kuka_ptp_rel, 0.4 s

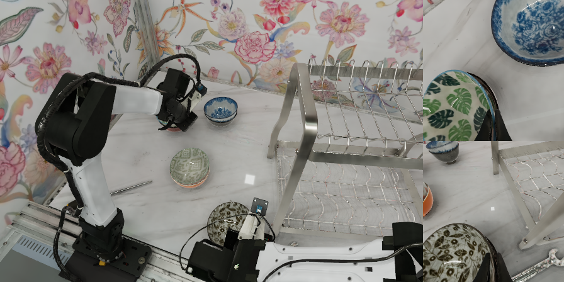R joints 89 98 53 -38 57 86, 146 -16 93, 84 6 -54, 3 -100 -5, 8. L joints -4 101 61 -13 -5 22, 441 286 78, 59 5 -81, -33 -89 -30, 5. Camera -130 -29 717, 60 24 -76, 34 -94 -2

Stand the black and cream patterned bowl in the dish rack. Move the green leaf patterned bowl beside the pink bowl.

R: PTP_REL {A1 0.04, A2 -1.50, A3 4.56, A4 -6.25, A5 -0.07, A6 0.51}
R: GRIP(0.0)
L: PTP_REL {A1 -0.02, A2 -1.99, A3 4.19, A4 -6.00, A5 0.36, A6 0.48}
L: GRIP(0.0)
